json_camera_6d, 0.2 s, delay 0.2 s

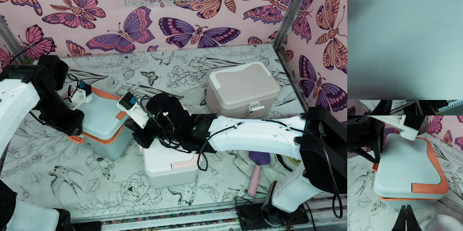R -128 25 698, -79 -7 60, 44 -74 50, 0. L -291 42 715, 5 49 87, 91 35 -25, 31. Camera 782, 0 -56 -83
{"right": {"position": [-0.128, 0.025, 0.698], "rotation": [-0.415, -0.667, -0.619, 0.444, -0.743, 0.502], "gripper": 0.000}, "left": {"position": [-0.291, 0.042, 0.715], "rotation": [0.421, -0.798, 0.431, 0.906, 0.346, -0.245], "gripper": 0.031}}

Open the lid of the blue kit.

{"right": {"position": [-0.128, 0.025, 0.698], "rotation": [-0.415, -0.667, -0.619, 0.444, -0.742, 0.502], "gripper": 0.000}, "left": {"position": [-0.280, -0.011, 0.672], "rotation": [0.403, -0.829, 0.387, 0.913, 0.332, -0.238], "gripper": 0.027}}
